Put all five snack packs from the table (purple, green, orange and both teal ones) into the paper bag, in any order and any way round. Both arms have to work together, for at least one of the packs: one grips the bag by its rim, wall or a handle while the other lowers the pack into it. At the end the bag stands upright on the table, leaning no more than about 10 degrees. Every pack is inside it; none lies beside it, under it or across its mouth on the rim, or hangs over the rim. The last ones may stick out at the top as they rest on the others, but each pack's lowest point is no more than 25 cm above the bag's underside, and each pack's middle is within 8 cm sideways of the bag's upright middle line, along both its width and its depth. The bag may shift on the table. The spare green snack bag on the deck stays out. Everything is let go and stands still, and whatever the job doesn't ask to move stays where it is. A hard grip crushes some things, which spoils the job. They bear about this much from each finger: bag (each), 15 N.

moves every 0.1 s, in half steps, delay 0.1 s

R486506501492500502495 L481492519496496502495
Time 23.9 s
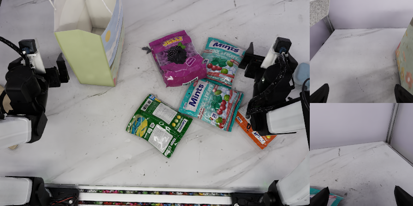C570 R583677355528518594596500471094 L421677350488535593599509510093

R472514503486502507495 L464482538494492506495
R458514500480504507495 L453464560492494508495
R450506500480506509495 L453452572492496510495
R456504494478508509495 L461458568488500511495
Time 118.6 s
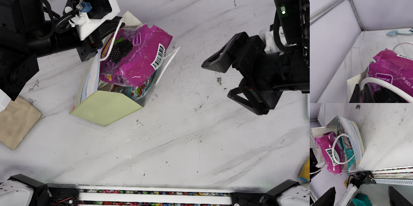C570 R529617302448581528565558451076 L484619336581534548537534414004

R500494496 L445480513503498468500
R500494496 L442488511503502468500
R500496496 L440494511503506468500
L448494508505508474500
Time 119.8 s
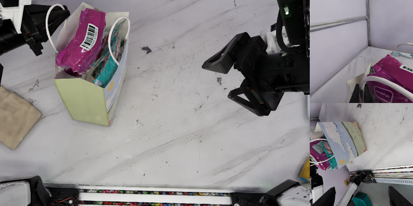C570 R529616302447580528564559452076 L456620344586505551551509414004

L482502497508506490500
L484502497506504492500
L488502497506504494500
L488502497506504496500
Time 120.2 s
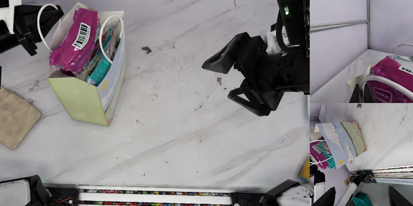C570 R529616302447580528564559452076 L452621345586500551551506414004

L486502497506504494500
L484502497506502494500
L490502494506502496500
L496500494506502498500
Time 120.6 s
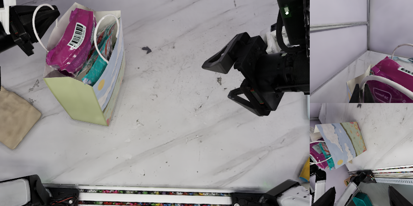C570 R529616302447580528564559452076 L450622345587498550550504413004

L500498494
L500498494
L498498494
L498498494
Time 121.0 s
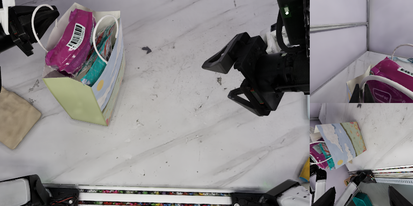C570 R529616302447580528564559452076 L450622345587497549549504413004

L498498494
L498498496
hold
hold
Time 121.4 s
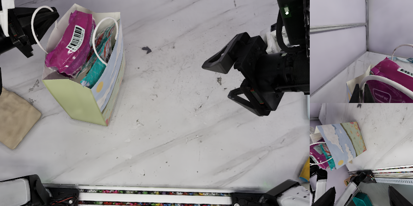C570 R529616302447580528564559452076 L450622344587496549549505413004

hold
hold
L500498500500498500522
L500498500502498500522
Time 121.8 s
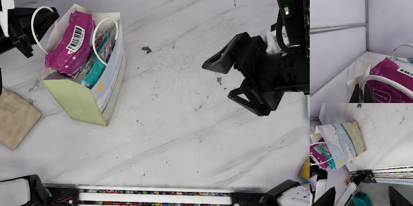C570 R529616302447580528564559452076 L450622344587496548549505413009

L500500500502498502512
hold
hold
hold
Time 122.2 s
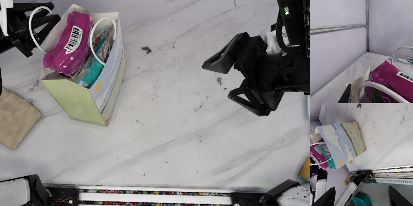C570 R529616302447580528564559452076 L450621344587495549549505413025

L486504493500496502500
L473504487500492502500
L463504480498488500500
L465508478498488500500
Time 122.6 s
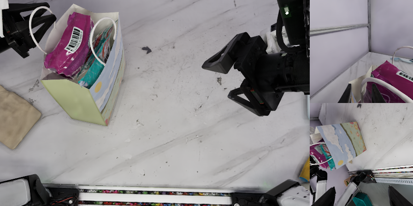C570 R529616302447580528564559452076 L447620343585495552553507415025

L473512479496492500500
L483514487496496498500
L488514491494498498500
L490514490494498498500
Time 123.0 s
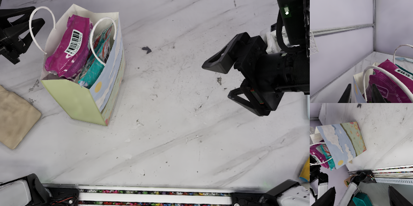C570 R529616302447580528564559452076 L442620341581495558558508419025

L487508489
L487508487496498500500
L487512487496498498500
L489514486494498498500
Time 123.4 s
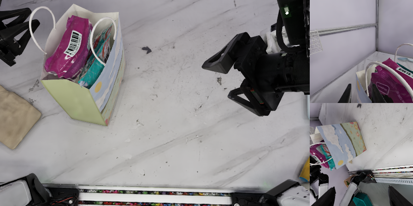C570 R529616302447580528564559452076 L439620340579495561561508421025

L494514490
L500510492
L502510494496504498500
L504512496496504498500
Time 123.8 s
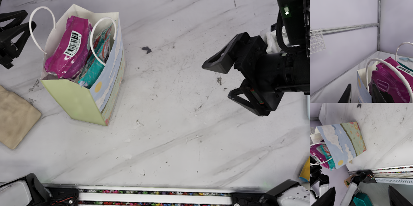C570 R529616302447580528564559451076 L438620339578495563563508422025

L504512496496504498500
L504510496496504498500
L504508496
L502504498
hold
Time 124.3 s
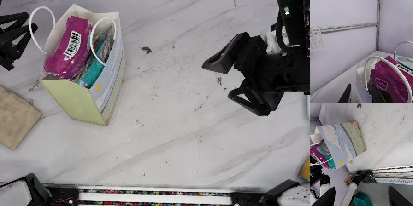C570 R529616302447580528564559451076 L438621339579496562562506422025

hold
hold
hold
hold
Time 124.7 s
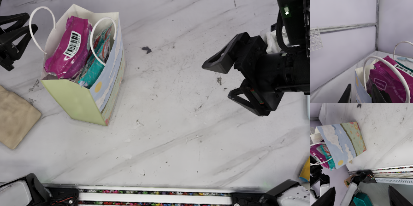C570 R529616302447580528564559451076 L438621338579496561561506421025

hold
hold
hold
hold
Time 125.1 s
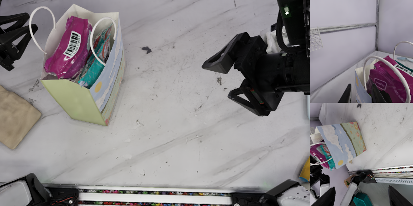C570 R529616302447580528564559451076 L438621338579496561561506421025

hold
hold
hold
hold
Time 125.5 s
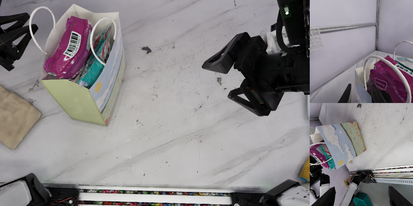C570 R529616302447580528564559451076 L438621338579496561561506421025

hold
hold
hold
hold
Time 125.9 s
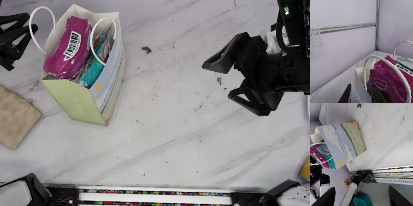C570 R529616302447580528564559451076 L438621338579496561561506421025

done
